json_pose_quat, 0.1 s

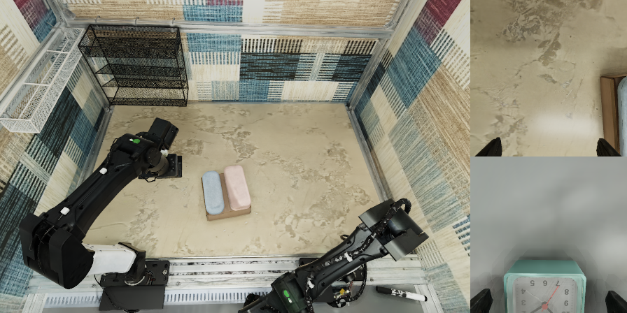R -149 -70 36, -27 16 -95, 46 89 1, 92. L 264 219 182, 36 3 -93, 5 -100 -1, 74. Camera -163 27 882, 57 -3 -82, -2 -100 3
{"right": {"position": [-0.149, -0.070, 0.036], "rotation": [0.150, -0.235, -0.959, -0.045], "gripper": 0.092}, "left": {"position": [0.264, 0.219, 0.182], "rotation": [0.011, -0.983, -0.025, -0.182], "gripper": 0.074}}

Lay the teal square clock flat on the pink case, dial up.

{"right": {"position": [-0.147, -0.074, 0.021], "rotation": [0.144, -0.232, -0.961, -0.036], "gripper": 0.088}, "left": {"position": [0.262, 0.225, 0.177], "rotation": [0.004, -0.985, -0.004, -0.173], "gripper": 0.075}}
